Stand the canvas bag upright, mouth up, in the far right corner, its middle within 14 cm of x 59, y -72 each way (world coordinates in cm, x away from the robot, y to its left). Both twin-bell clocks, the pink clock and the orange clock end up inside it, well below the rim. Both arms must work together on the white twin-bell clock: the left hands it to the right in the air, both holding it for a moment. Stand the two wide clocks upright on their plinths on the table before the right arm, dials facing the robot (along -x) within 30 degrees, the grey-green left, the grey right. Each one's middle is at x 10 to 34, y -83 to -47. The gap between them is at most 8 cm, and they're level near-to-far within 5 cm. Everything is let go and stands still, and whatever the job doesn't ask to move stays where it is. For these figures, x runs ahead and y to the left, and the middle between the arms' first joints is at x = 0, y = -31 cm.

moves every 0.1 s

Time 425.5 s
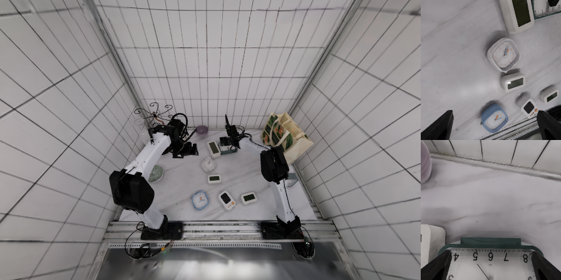C549 R533685408487574566598500519093 L471653349535593512594465493092

R494503532
R497498521
R501498517
R502500515
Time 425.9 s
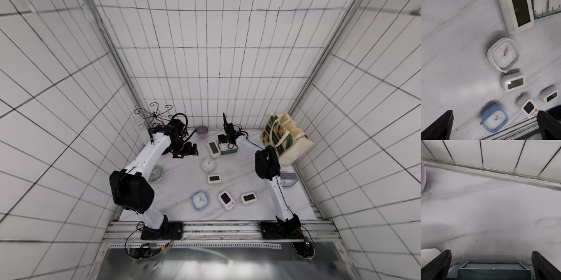C549 R530688416487574566598500519093 L471653349535593512594465493092

R500501516
R501506510
R502508504497499499500
R503506501
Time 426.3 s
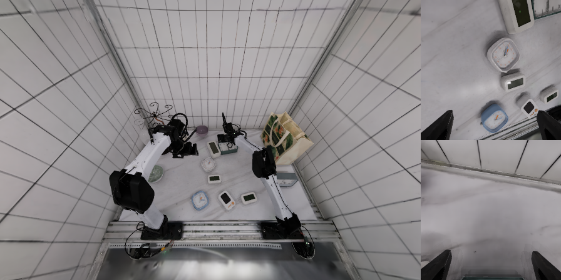C549 R529692420488575566598500518093 L471653349535593512594465493092

R502500502
R502499502
R502500503
R502503503
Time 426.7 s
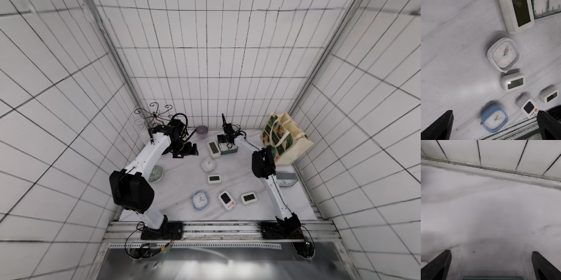C549 R529693420488575565598499518093 L471653349535593512594465493092

R502503502
R502502503
R502501502
R502501502
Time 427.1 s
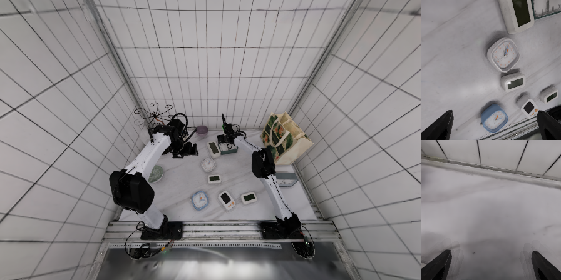C549 R529693420488575565598499518093 L471653349535593512594465493092

R502501502
R502501502
R502501501
hold
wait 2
